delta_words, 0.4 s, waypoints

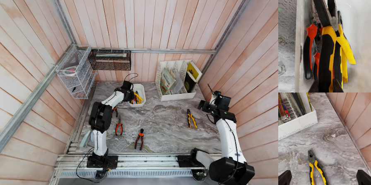R 487 667 427, 27 68 68, 93 0 -37, 89. L -58 805 593, 25 85 46, 93 -34 14, 17. Camera 892, 1 78 63, 100 -1 0

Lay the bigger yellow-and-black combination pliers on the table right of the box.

R right 0 tipaway 0 open 1 L right 1 up 21 away 2 tipaway 8 cw 3 tipright 18 close 17
